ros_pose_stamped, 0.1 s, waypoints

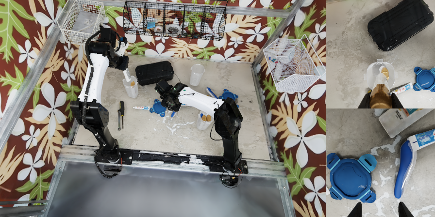R 295 22 85, 28 4 -96, -31 -94 -13, 44. L 408 275 276, 48 -16 -86, -26 -97 4, 24. Camera -178 43 944, 47 2 -88, 7 -100 2
right_pose: {position: {x: 0.2953, y: 0.0222, z: 0.0846}, orientation: {x: -0.976, y: 0.164, z: -0.138, w: 0.045}}
right_gripper: {position: 0.0437}
left_pose: {position: {x: 0.4079, y: 0.2749, z: 0.2755}, orientation: {x: 0.957, y: -0.120, z: 0.258, w: 0.053}}
left_gripper: {position: 0.0243}

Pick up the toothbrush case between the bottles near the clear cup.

right_pose: {position: {x: 0.2782, y: -0.0031, z: 0.0792}, orientation: {x: -0.975, y: 0.198, z: -0.098, w: -0.022}}
right_gripper: {position: 0.0431}
left_pose: {position: {x: 0.4129, y: 0.2813, z: 0.2762}, orientation: {x: 0.958, y: -0.109, z: 0.262, w: 0.030}}
left_gripper: {position: 0.0191}
